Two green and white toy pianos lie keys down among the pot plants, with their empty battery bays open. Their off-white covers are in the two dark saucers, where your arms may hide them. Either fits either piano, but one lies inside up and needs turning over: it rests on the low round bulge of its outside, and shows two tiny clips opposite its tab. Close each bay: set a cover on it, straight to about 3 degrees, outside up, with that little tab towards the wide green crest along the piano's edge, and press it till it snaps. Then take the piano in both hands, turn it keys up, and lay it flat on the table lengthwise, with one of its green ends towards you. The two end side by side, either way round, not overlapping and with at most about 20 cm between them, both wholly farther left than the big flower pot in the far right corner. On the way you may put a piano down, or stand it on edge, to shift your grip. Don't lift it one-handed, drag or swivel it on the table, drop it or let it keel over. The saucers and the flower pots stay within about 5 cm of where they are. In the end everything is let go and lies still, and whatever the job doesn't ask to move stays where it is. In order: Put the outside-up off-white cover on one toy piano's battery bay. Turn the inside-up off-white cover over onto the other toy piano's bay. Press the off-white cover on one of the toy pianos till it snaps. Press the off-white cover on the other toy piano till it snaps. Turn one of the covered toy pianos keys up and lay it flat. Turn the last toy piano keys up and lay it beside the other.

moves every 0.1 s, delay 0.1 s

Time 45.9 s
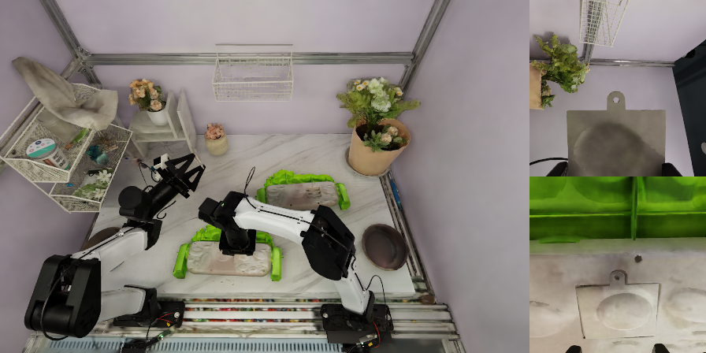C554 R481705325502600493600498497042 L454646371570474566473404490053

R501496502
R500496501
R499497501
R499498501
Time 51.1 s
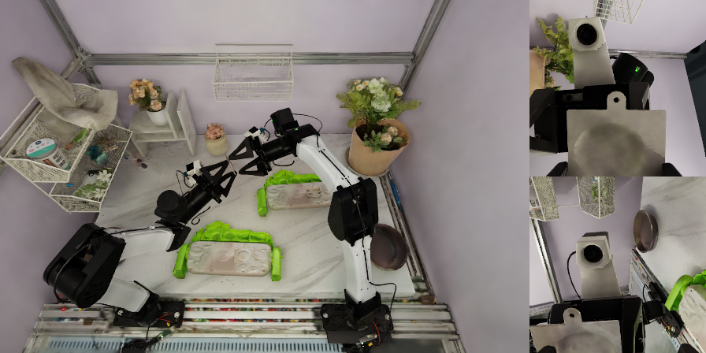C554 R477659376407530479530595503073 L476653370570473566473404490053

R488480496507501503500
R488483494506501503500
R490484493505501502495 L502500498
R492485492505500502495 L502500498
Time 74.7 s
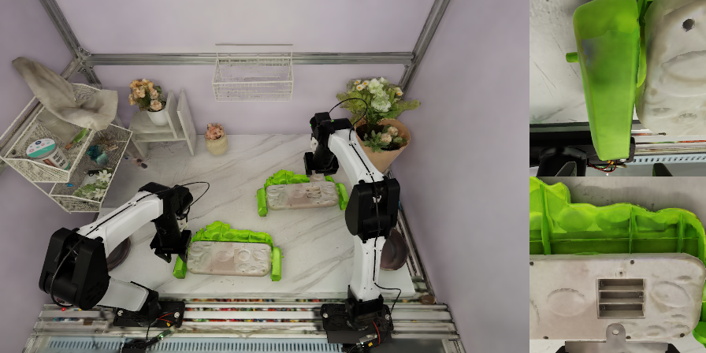C554 R545691390497599513600502508053 L433704319502594465600497497044

R500521496494500497490 L493494484492500504500
R501513498496501498490 L494494485493500504500
R501504498 L495495488494500503500
L497497492496500502500
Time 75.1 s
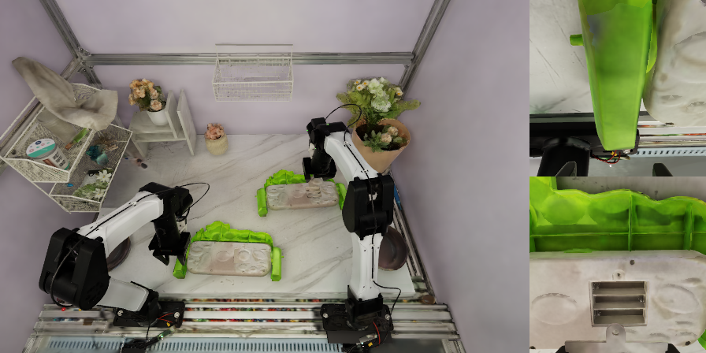C554 R545697389500600508600499508053 L432703316499592461600499496044

L498498496
R499498500
hold
hold
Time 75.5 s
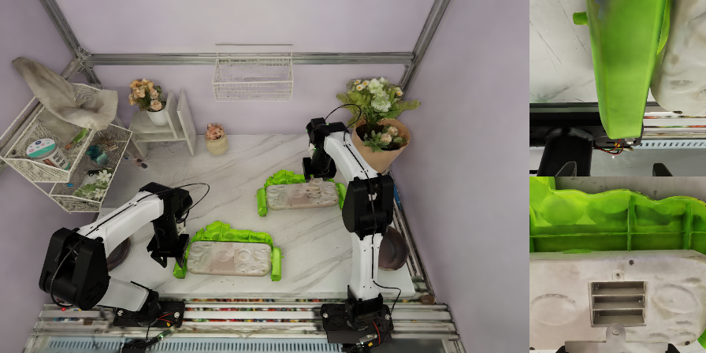C554 R545697389500600508600499508053 L432702314498591458600500496044

hold
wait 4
R499506506503499501490
R499514510504499501490
R499523508503499501490
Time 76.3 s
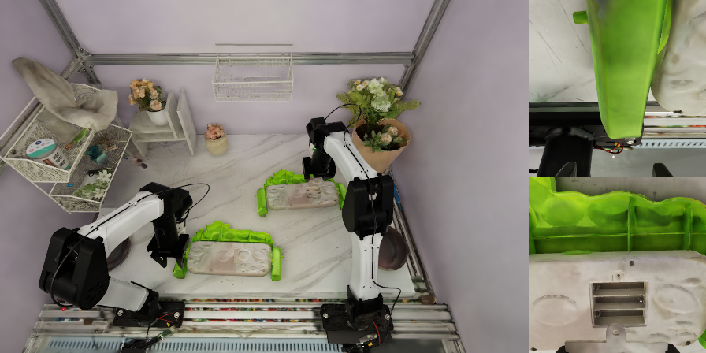C554 R544697390500600509600499507053 L432702314498591458600500496044

R500527506
R502530501500499501490
R503530497499499500490
R503522498
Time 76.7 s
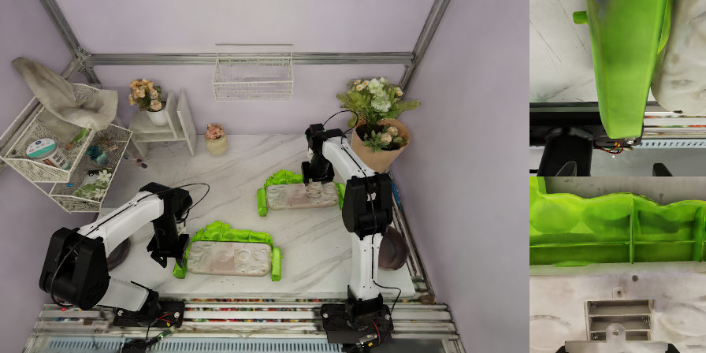C554 R545705389500600508600499507053 L432702314498591458600500496044

R503513500
R502506503
R502506502
R502506500
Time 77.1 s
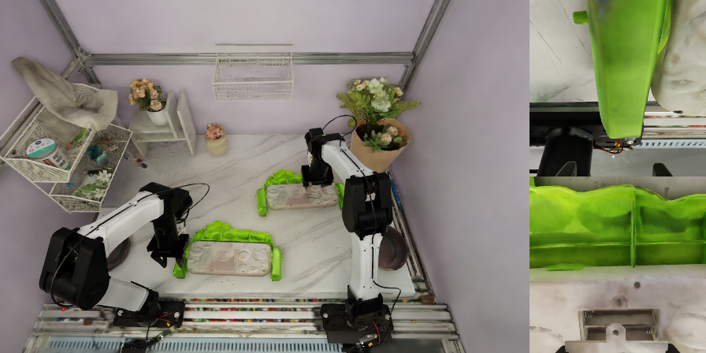C554 R545707389500600509600499507053 L432702314498591458600500496044

R502506499
R502505499
R502503500
hold
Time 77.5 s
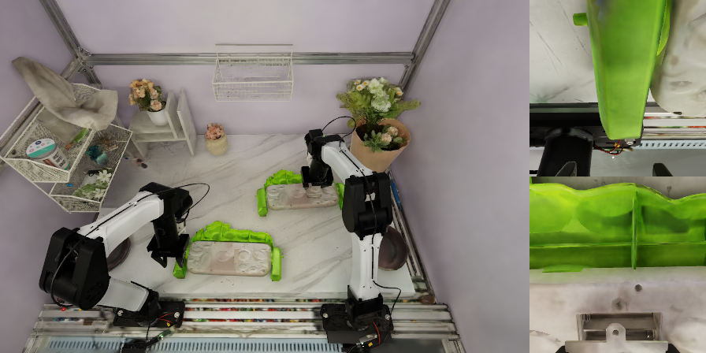C554 R545708389500600509600499508053 L432702314498591459600500496044

hold
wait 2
R501503501
R502505503
R502507502
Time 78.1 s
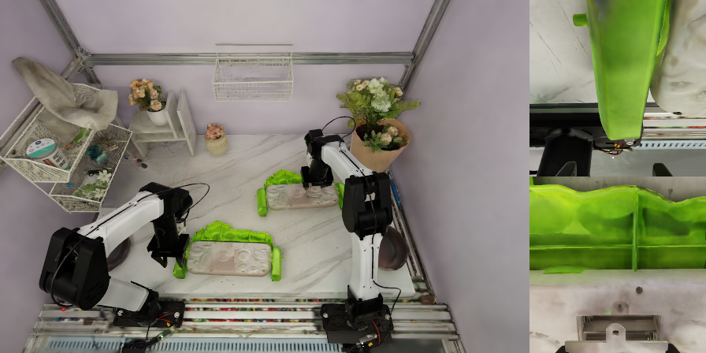C554 R545709389500600509600499509053 L432702314498591459600500496044

R502509500
R502507499
R502505499
R502501501
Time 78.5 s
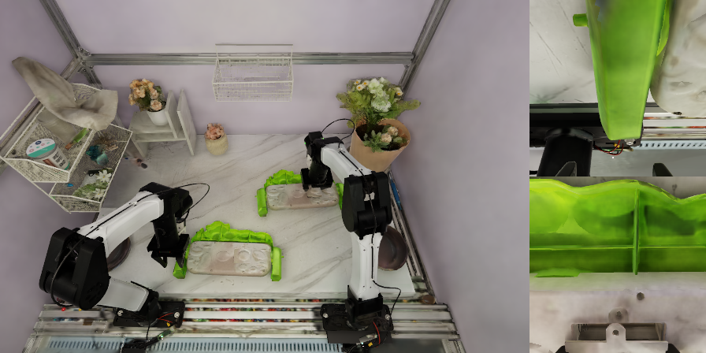C554 R545711389500600508600499509053 L432702314498591459600500496044

R501500502
R501499502
R501499501
R501499501500501501514
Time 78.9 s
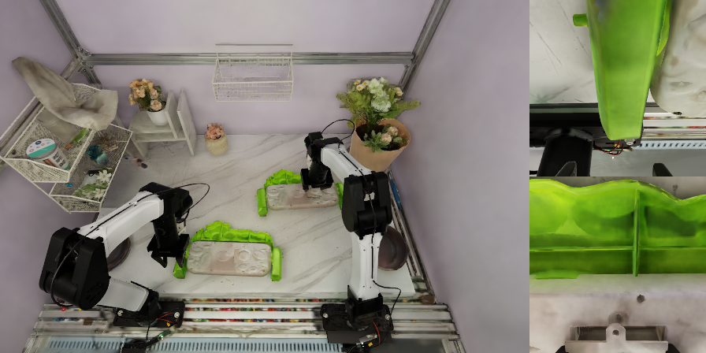C554 R545711389500600508600499509053 L432702314498591459600500496044

R501499501500501501509
R501500497498501500514
R500500493497500500506
R499493495
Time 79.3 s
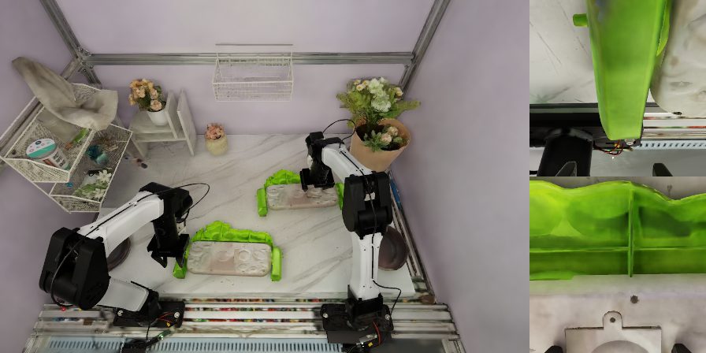C554 R546711389500600508600499509069 L432702314498591459600500496044

R499486498499500500500
R499483501
R498482504
R498486505502500501500
